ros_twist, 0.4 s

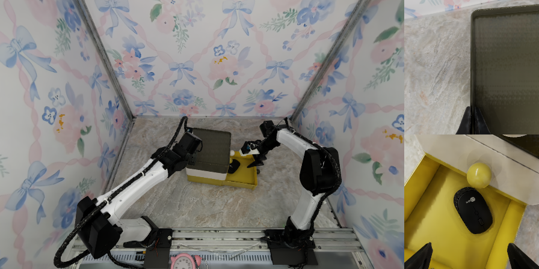R 349 -153 105, -7 58 -81, 95 29 13, 87. L 307 149 223, 68 -3 -73, -15 -98 -9, 5. Camera -112 85 859, 64 -1 -77, 0 -100 1

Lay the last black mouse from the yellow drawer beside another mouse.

right_twist: {linear: {x: -0.013, y: 0.069, z: -0.024}, angular: {x: 0.05, y: -0.04, z: 0.15}}
right_gripper: {position: 0.088}
left_twist: {linear: {x: 0.000, y: 0.000, z: 0.000}, angular: {x: 0.00, y: 0.00, z: 0.00}}
left_gripper: {position: 0.000}
